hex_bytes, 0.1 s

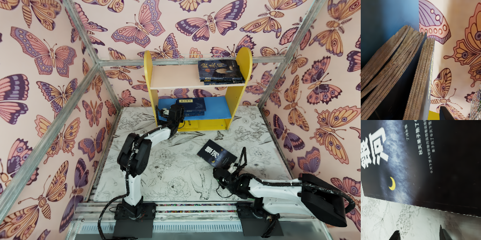R 192 852 317, -21 72 66, 48 67 -57, 35. L -9 679 660, 20 30 93, 0 -95 31, 33. Camera 883, -1 77 64, 100 2 0

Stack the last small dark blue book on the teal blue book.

8008008008008008009FE7F17EB7E18118057FFA1E
